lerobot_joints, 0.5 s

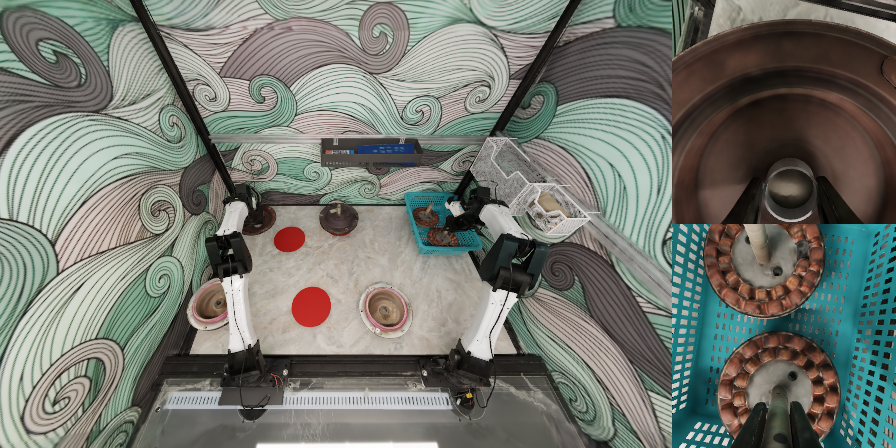R joints -18 129 113 -53 -12 -23, 507 -432 108, 40 8 -91, 14 -99 -3, 15. L joints 13 149 138 -54 -1 -1, 584 440 58, 41 10 -91, 24 -97 0, 40. Camera -55 60 795, 65 0 -76, 0 -100 0
{"right_j1.pos": -18.2, "right_j2.pos": 128.5, "right_j3.pos": 113.1, "right_j4.pos": -53.4, "right_j5.pos": -11.5, "right_j6.pos": -22.9, "right_grip.pos": 17, "left_j1.pos": 12.7, "left_j2.pos": 149.4, "left_j3.pos": 138.5, "left_j4.pos": -54.3, "left_j5.pos": -0.5, "left_j6.pos": -1.2, "left_grip.pos": 45}

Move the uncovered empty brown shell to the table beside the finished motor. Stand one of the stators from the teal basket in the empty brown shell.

{"right_j1.pos": -18.2, "right_j2.pos": 126.4, "right_j3.pos": 114.6, "right_j4.pos": -51.0, "right_j5.pos": -12.8, "right_j6.pos": -22.7, "right_grip.pos": 1, "left_j1.pos": 12.7, "left_j2.pos": 149.0, "left_j3.pos": 137.4, "left_j4.pos": -53.7, "left_j5.pos": -0.6, "left_j6.pos": -1.1, "left_grip.pos": 0}
